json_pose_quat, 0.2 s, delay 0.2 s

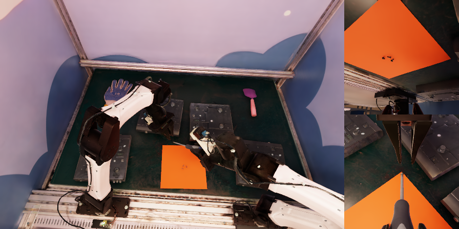R 191 -38 195, 46 65 -61, 81 -58 -1, 26. L 272 64 130, -33 -43 -84, 80 -60 -1, 21. Camera -92 43 851, 55 2 -84, 6 -100 2
{"right": {"position": [0.191, -0.038, 0.195], "rotation": [0.207, -0.800, -0.406, -0.390], "gripper": 0.026}, "left": {"position": [0.272, 0.064, 0.130], "rotation": [0.123, 0.856, 0.432, -0.255], "gripper": 0.021}}

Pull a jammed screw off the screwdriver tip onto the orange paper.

{"right": {"position": [0.196, -0.033, 0.199], "rotation": [0.211, -0.792, -0.405, -0.406], "gripper": 0.000}, "left": {"position": [0.259, 0.053, 0.122], "rotation": [0.125, 0.850, 0.432, -0.273], "gripper": 0.020}}
